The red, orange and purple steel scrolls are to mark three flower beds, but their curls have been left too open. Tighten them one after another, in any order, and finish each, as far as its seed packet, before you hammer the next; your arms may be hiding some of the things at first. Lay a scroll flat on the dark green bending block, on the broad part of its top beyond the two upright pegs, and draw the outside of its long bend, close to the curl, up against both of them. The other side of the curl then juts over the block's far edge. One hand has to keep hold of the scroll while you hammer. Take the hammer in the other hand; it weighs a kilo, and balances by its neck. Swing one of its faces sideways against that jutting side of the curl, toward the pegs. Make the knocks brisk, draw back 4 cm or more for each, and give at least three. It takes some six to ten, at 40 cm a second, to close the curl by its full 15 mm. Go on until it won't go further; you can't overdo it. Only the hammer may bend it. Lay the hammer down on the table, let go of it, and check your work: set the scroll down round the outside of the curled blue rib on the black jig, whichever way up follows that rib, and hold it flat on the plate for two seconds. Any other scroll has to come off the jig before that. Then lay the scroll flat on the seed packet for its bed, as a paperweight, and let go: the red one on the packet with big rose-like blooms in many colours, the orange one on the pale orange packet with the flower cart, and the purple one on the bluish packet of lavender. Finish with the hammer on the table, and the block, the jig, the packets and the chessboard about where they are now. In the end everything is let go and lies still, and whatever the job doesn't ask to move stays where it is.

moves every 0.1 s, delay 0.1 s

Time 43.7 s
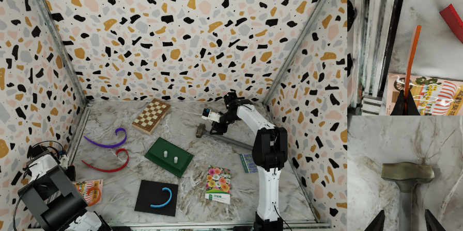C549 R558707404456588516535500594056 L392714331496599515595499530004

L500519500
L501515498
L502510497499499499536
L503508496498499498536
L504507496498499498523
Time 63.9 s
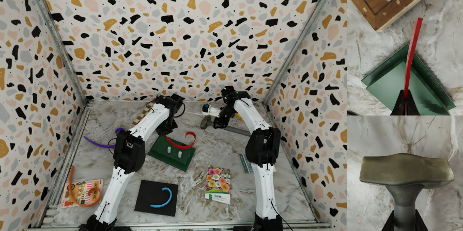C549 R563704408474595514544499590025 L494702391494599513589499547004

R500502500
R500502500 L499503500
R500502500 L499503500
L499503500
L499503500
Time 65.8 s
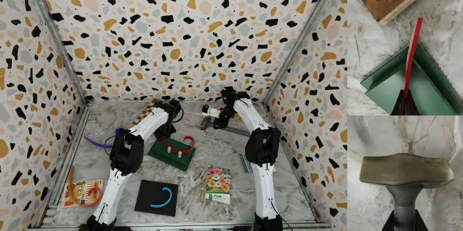C549 R563706408474596513544500590025 L492708387493599511588501548004

L500501495
L500501495
L500502495
L500504496500501501498
L500505495
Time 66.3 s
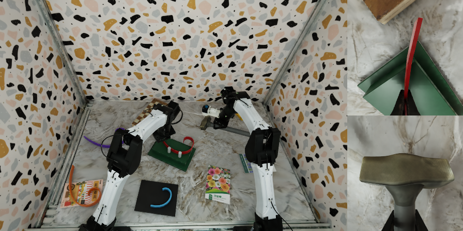C549 R563706408474596513544500590025 L492710387495599514588498548004

L500506495
L500506495
L499506495
L499506495
L498506494
L499506494
L499506494
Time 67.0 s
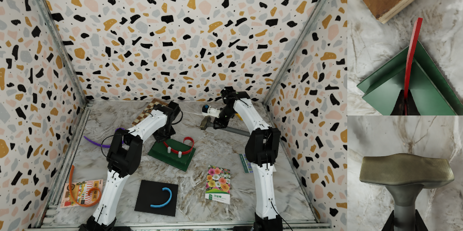C549 R563705408474596513544500590025 L492710387495599514588498548004

L499504495
L499503496
L499504496
L499504496
L499504496
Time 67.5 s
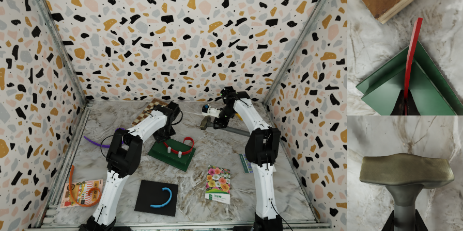C549 R563705408474596513544499590025 L492710387495599515588497548004

L499504496
L499504496
L499504496
L499504496
L499504496
R500510499 L499504496
R499521499 L499504496
R499519498 L499503497
R500508498 L499503497
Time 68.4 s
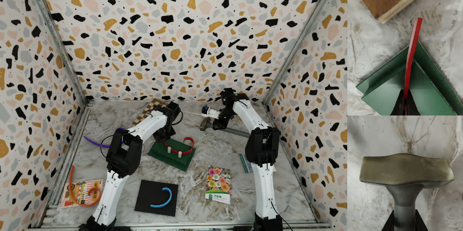C549 R563710408474596513544500590025 L492710387495599516588497548004

R460495467 L499503497
R420492435 L499503497
R463491469 L499503496
R519486525500498504490 L499503495
R547489557504502505490 L498503495
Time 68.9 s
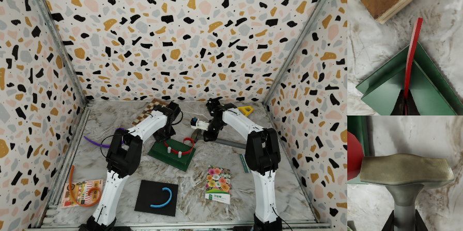C549 R549711393476597509539502592025 L493710386495599516588497547003

R555500547503505502490 L498503497
R539517509496504496490 L498503497
R506526482488498496490 L498503497
R442525445489494500490 L498503497
R401521419492495501490 L498503497
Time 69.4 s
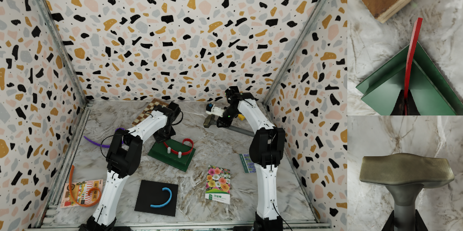C549 R567705409476595519547494588025 L493710386494599515588498547004

R455514461495498502490 L498503497499501501498
R527490526 L498503496
R561476565507506505490 L498503496
R560485555507508503490 L500502501
R539504516500505498490 L500502501
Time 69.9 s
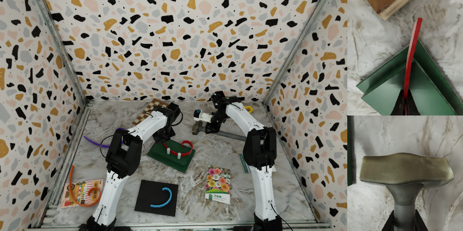C549 R561705411471593522545493589025 L492710385494599514589499546004

R508518485491499497490 L500502501
R449518445490495499490 L500502501
R410516420493496501490 L500502501
R464507463496499501490 L500502500501501500498
R533484530502502503490 L500502499
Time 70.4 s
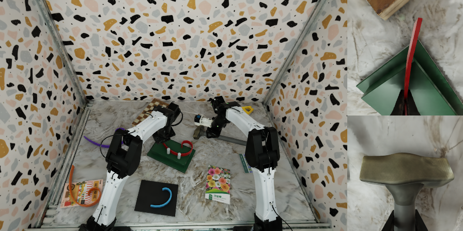C549 R550715394476597508539502592025 L492710385494599514589499546004

R565476566508508504490 L500502499
R562483555508509503490 L501502502
R542499518502506498490 L501502502
R512509490494500497490 L501502502
R453509452493497499490 L501502502
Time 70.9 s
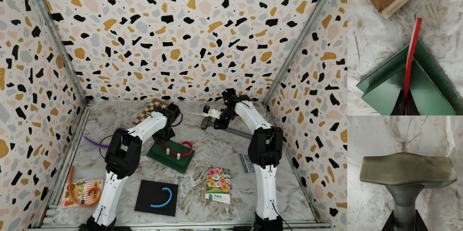C549 R564708409474595518545496589025 L492710384494599514589499545004

R415508425496499501490 L501502502
R468501468 L501502502500501499498
R536481532503503502490 L501502501500502499498
R566476566508507504490
R568489555507509500490 L502502503
